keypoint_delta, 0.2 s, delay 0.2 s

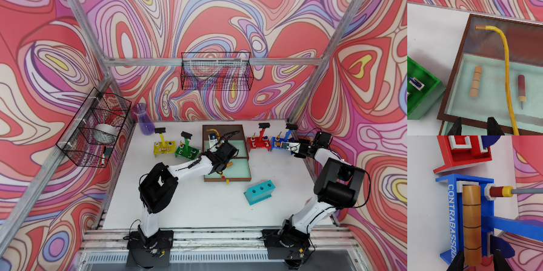R 497 781 570, -19 66 73, 18 -70 69, 28. L 43 745 512, -12 59 80, 98 -5 19, 22. Camera 885, -1 77 64, 100 1 0

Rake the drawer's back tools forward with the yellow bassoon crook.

R500500500501497503499503497 L544521510481520482491516480
